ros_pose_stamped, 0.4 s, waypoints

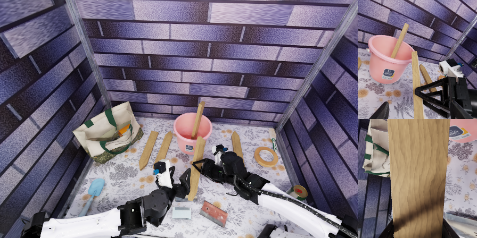R 262 -41 206, 55 69 -48, 3 -59 -80, 48. L 202 40 284, 89 -45 -9, -37 -82 43, 70. Camera -115 51 885, 70 -1 -71, -1 -100 1
right_pose: {position: {x: 0.2617, y: -0.0406, z: 0.2063}, orientation: {x: -0.853, y: 0.114, z: -0.261, w: 0.436}}
right_gripper: {position: 0.0477}
left_pose: {position: {x: 0.2016, y: 0.0395, z: 0.2842}, orientation: {x: 0.739, y: -0.009, z: 0.604, w: 0.300}}
left_gripper: {position: 0.0696}

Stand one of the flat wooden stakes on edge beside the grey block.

right_pose: {position: {x: 0.2644, y: -0.0351, z: 0.2273}, orientation: {x: -0.833, y: 0.111, z: -0.283, w: 0.463}}
right_gripper: {position: 0.0294}
left_pose: {position: {x: 0.1647, y: 0.0466, z: 0.2489}, orientation: {x: 0.746, y: 0.015, z: 0.603, w: 0.282}}
left_gripper: {position: 0.0654}
